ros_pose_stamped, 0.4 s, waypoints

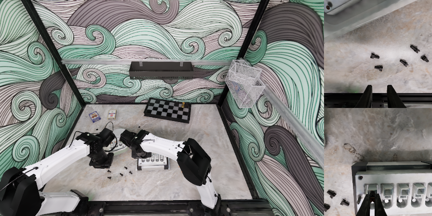R 253 32 90, 29 1 -96, 3 -100 0, 7. L 179 219 97, -2 0 -100, 0 -100 0, 22. Camera -123 -65 854, 69 -1 -72, 0 -100 1
right_pose: {position: {x: 0.2527, y: 0.0324, z: 0.0900}, orientation: {x: -0.989, y: -0.013, z: -0.145, w: 0.003}}
right_gripper: {position: 0.0070}
left_pose: {position: {x: 0.1791, y: 0.2194, z: 0.0967}, orientation: {x: 1.000, y: 0.002, z: -0.008, w: 0.001}}
left_gripper: {position: 0.0220}

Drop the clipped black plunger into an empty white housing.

right_pose: {position: {x: 0.2509, y: 0.0295, z: 0.0847}, orientation: {x: -0.989, y: -0.014, z: -0.145, w: 0.003}}
right_gripper: {position: 0.0000}
left_pose: {position: {x: 0.1790, y: 0.2194, z: 0.0967}, orientation: {x: 1.000, y: 0.002, z: -0.008, w: 0.001}}
left_gripper: {position: 0.0218}
